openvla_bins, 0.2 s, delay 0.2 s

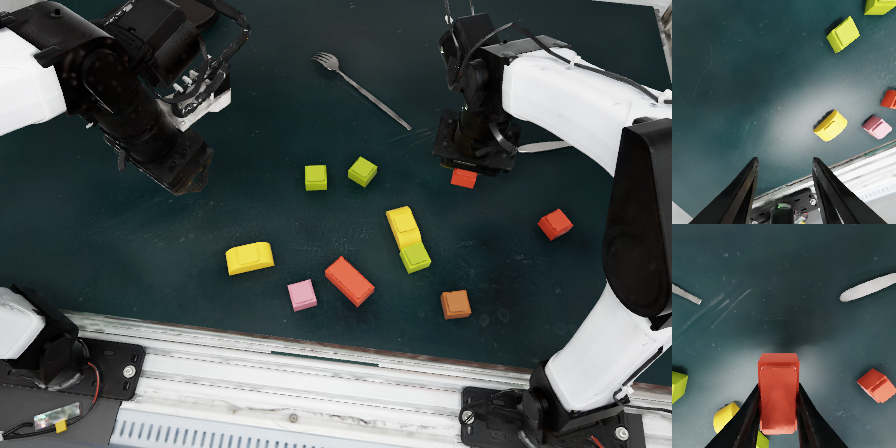R 188 -85 761, 9 26 96, 96 23 -15, 31. L -193 -67 667, 10 31 95, 80 53 -26, 54. Camera 700, 1 -45 -89

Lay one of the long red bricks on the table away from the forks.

128 130 133 128 128 129 0 128 128 128 128 128 128 146
